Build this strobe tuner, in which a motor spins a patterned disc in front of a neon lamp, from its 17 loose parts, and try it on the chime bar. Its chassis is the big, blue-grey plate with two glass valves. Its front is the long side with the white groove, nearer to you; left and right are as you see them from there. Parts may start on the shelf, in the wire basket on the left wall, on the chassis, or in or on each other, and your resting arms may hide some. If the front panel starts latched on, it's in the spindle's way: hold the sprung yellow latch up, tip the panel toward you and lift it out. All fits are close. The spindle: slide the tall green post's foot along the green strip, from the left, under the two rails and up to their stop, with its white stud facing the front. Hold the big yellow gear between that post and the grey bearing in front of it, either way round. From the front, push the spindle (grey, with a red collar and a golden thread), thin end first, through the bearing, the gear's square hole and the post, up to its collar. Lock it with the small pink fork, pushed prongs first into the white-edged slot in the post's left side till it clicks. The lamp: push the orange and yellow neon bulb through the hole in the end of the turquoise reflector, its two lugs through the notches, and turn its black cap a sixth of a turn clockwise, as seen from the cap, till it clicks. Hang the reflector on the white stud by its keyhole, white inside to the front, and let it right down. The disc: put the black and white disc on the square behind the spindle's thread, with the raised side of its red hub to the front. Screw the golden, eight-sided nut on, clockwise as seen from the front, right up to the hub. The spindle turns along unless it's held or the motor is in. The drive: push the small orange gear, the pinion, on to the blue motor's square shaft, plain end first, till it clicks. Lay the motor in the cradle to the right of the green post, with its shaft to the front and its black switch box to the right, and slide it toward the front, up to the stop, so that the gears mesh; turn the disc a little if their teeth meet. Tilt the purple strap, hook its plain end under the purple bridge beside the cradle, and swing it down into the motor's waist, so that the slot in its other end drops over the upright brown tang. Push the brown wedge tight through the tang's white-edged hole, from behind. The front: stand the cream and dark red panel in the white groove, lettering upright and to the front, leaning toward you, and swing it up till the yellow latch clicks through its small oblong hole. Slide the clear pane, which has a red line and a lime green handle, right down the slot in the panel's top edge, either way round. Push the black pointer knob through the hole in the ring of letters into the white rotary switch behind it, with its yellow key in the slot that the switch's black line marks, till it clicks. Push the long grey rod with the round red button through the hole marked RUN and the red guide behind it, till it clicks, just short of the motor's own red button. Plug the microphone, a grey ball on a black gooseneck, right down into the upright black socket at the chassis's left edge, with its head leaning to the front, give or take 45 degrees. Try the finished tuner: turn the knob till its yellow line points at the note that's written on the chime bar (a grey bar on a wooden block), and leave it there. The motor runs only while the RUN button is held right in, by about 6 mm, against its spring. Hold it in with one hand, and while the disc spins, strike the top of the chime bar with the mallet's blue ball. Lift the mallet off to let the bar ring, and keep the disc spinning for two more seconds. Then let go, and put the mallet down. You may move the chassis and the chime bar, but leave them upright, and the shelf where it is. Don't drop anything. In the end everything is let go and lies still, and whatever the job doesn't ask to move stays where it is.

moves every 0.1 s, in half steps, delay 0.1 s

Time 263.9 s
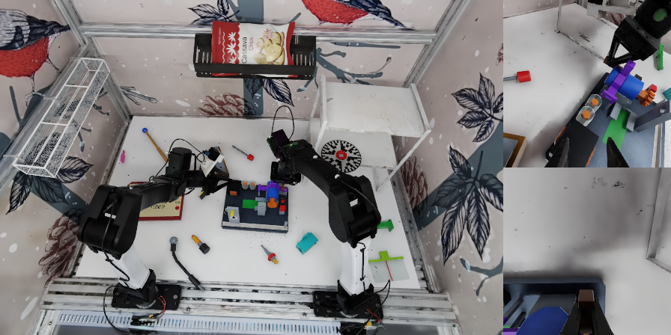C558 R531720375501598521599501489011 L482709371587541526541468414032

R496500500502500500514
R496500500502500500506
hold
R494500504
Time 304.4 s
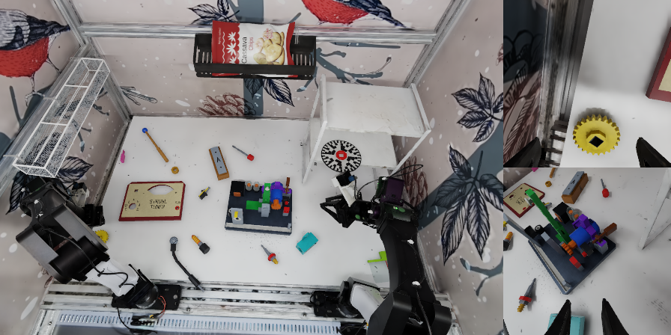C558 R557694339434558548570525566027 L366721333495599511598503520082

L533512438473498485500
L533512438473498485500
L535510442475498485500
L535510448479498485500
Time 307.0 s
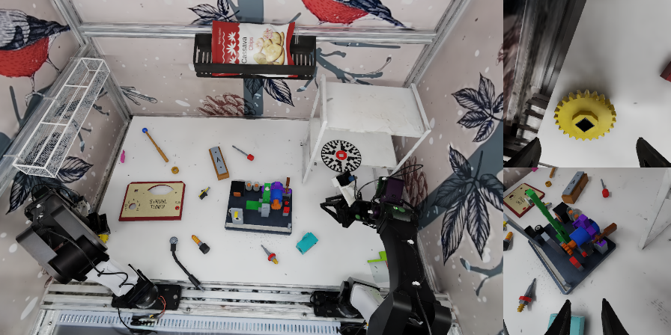C558 R557694339434558548570525566027 L371727324501600499591500541082

L493534510502494502500
L494534508
L494530508
L494526506
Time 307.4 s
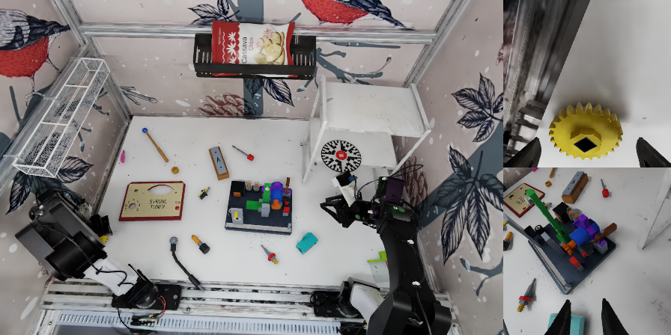C558 R557694339434558548570525566027 L371732324501600499591500542082

L496518506
L496512504
L498508504502498500491
L498506502502498498491
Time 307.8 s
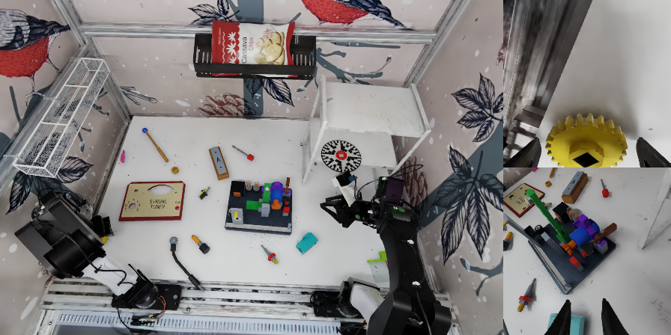C558 R557694339434558548570525566027 L370734324500600500590500543081

L500506502500498498495
L502506502
L500504502
hold
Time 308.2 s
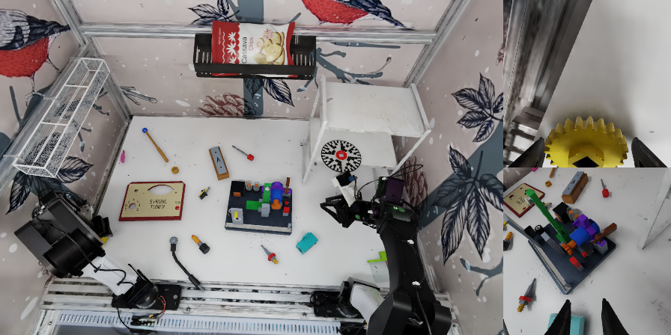C558 R557694339434558548570525566027 L370734324501600500590500543074

hold
hold
L500500502502500500460
L498500502502500500460
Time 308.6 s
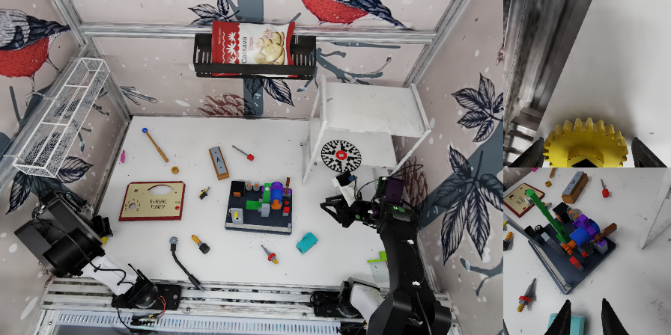C558 R557694339434558548570525566027 L371734324501600500590499543063

L498500502500500500460
L500500500500500500460
L500500500500500500460
L500478498
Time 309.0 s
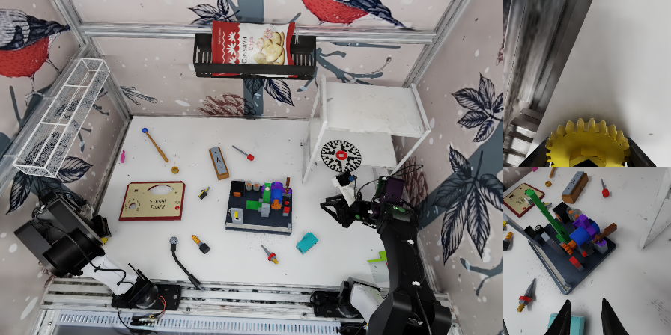C558 R557694339434558548570525566027 L370734325501600500590499543063

L500456500
L498456502
L498462502
L500474498
L502480498
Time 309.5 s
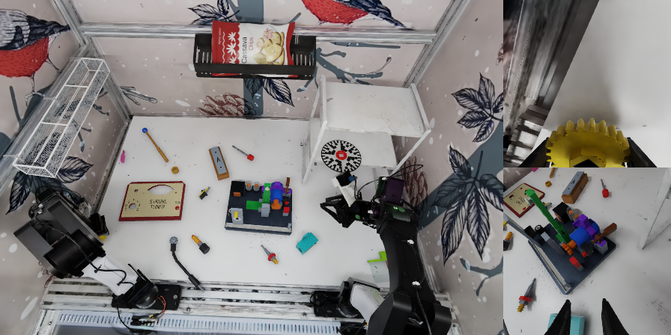C558 R557694339434558548570525566027 L370731325502600500590499543063

L500480500
L498482500
L496482502
L496488502
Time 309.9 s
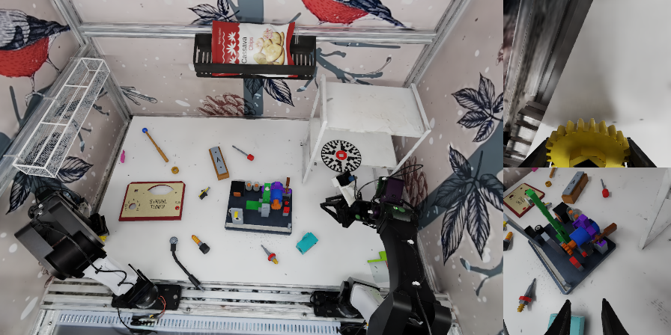C558 R557694339434558548570525566027 L371730325501600500590499543063

L496494502
hold
hold
hold
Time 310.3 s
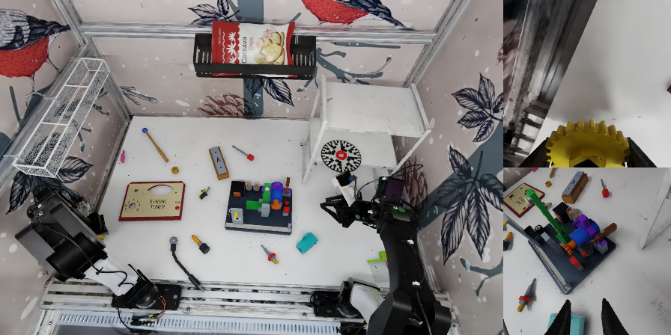C558 R557694339434558548570525566027 L370729325501600501590499543063

R480500495508496492500 L522482503500500498490
R462498492515494483500 L546464505498498496490
R451500489519494477500 L560454505498496494490
R455506490521498475500 L572452506497496490490
R464512498519504473500 L580460502495492486490
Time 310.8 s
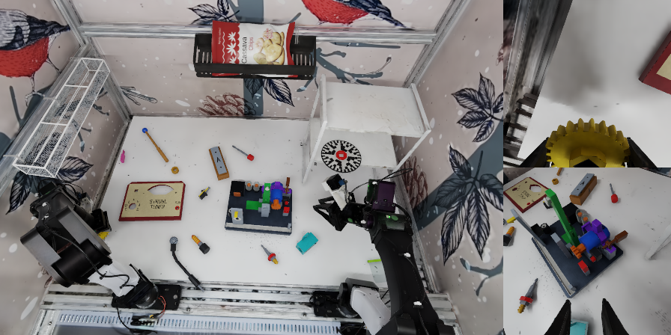C558 R548691336435558549567512573027 L377722327501600502591498542062

R466514502519506473500 L584464499493492484490
R468510506520508471500 L590466499493490484490
R470508508524508471500 L590464501493490484490
R472506510524510471500 L588466499493488484490
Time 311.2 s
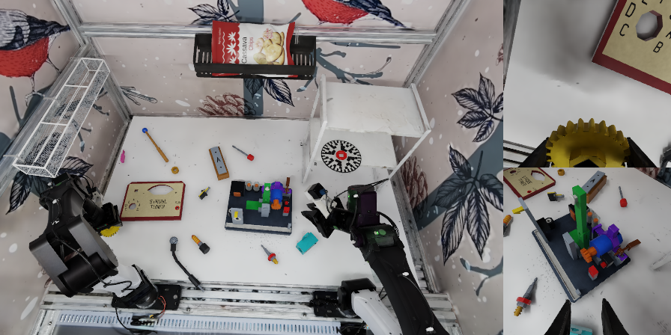C558 R541692332440561551564499577027 L388717328506600500590495543062

R472504510527512472500 L590468501493488484490
R473502512529512472500 L592472499491486484490
R473500514529514472500 L590474499491488484490
R473496516531514472500 L590476499491486484490
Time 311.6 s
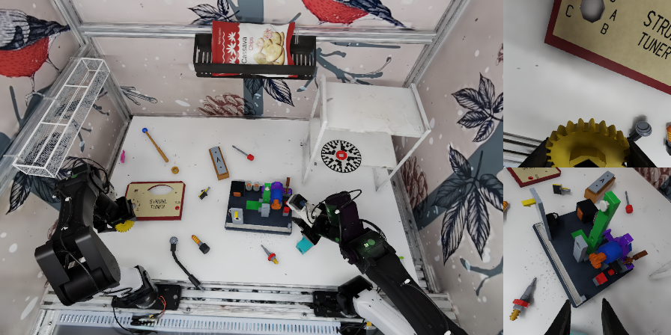C558 R531693328447564556558480579027 L404711330512599499589489544063

R471492518533514474500 L590476501491486484490
R473490518533514476500 L590476501491486486490
R471490518533514476500 L590476501491486486490
R467486518535514476500 L590478501491484486490
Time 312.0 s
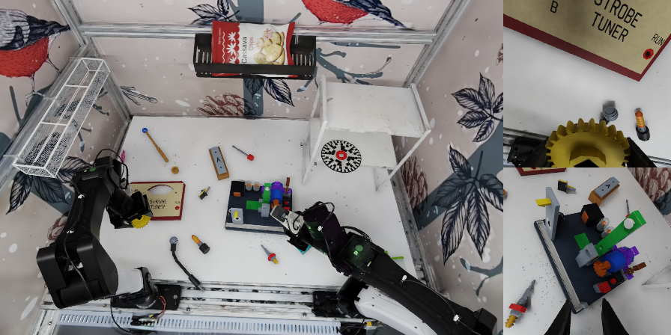C558 R524694326454564561551463577027 L418707332518598498588485545063

R465480516535514478500 L586480501491484484490
R461470518537512482500 L586480503491484484490
R459462518537512484500 L588480505491484486490
R457458516537512486500 L588480505491486486490
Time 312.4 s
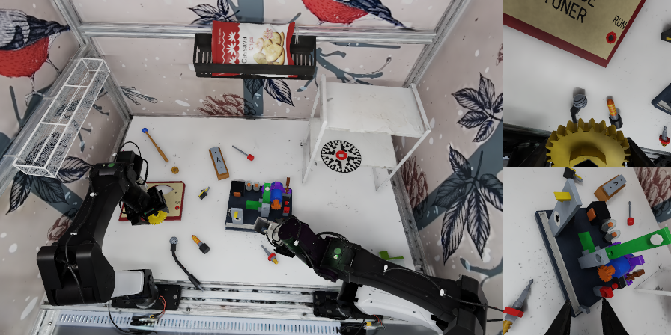C558 R518697323462565566542449575027 L430703333523597497586481547063

R453458515537510486500 L588482505489486487490
R453462513537510484500 L587482507489486487490
R455464511537508484500 L587486509487486487490
R454466509537506484500 L589484509487486487490
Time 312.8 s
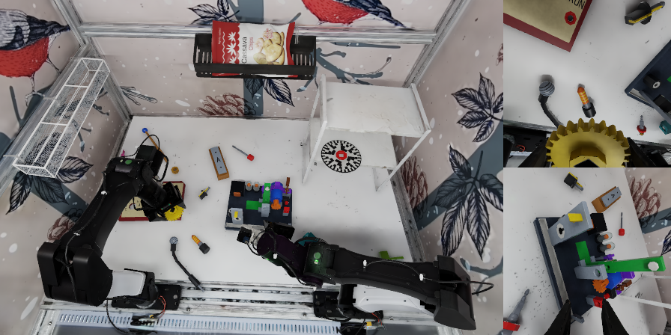C558 R509696322469560574532433567027 L446698334529596497584476549063

R454466509537506482500 L589484511489486487490
R454468507537506482500 L587482513489486487490
R442466505541504478500 L559490511491488490490
R436468502543502472500 L533500510492490494490
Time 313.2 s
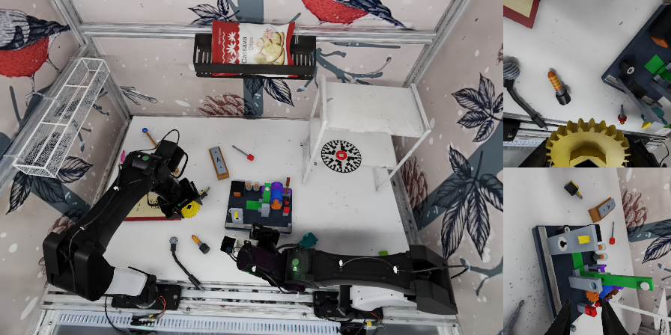C558 R500695320473553580521422559027 L458694335535594495581473552063

R428468500546500467500 L514508505494492498490
R428468500548500467500 L508510506494496498490
R430468502548500465500 L508510506
R430468504548500465500 L508510506
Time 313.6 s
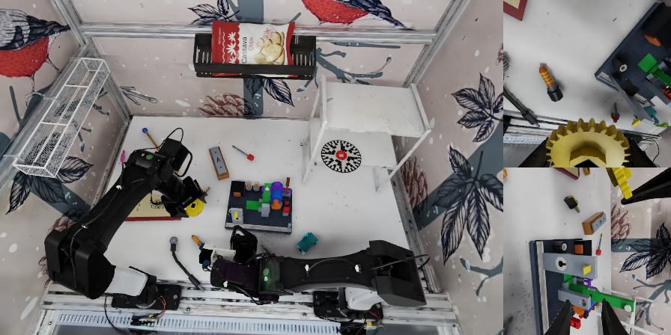C558 R487694318477544587502411545027 L459694335535593494579473555063

R428468504548500463500 L506508504
R428470504548498463500 L504504504
R454472505539502474500
R460472504537502476500
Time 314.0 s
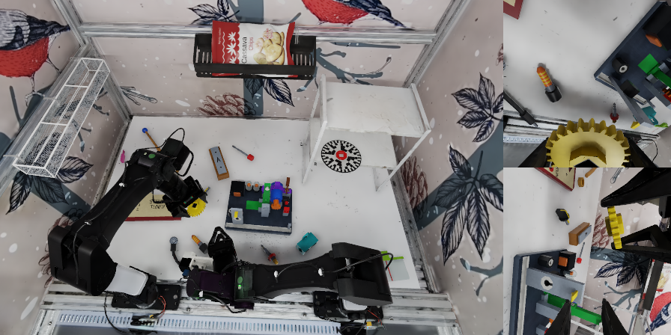C558 R475694318479532592483406529027 L460695336536593493579474556063

R460470504535502478500
R454474503533502480500
R466478502527504484500
R474480507523506489500
